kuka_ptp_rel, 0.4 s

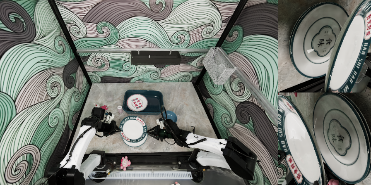R joints 48 70 22 14 -23 80, 167 -16 101, 22 83 -51, -21 -47 -86, 24. L joints -3 57 43 -62 37 -22, 169 189 141, 14 -63 -76, 17 -74 65, 3. Camera -125 53 884, 65 0 -76, 0 -100 0

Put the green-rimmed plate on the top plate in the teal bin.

R: PTP_REL {A1 0.76, A2 3.48, A3 0.28, A4 3.93, A5 0.41, A6 0.90}
R: GRIP(24.6)
L: GRIP(0.0)
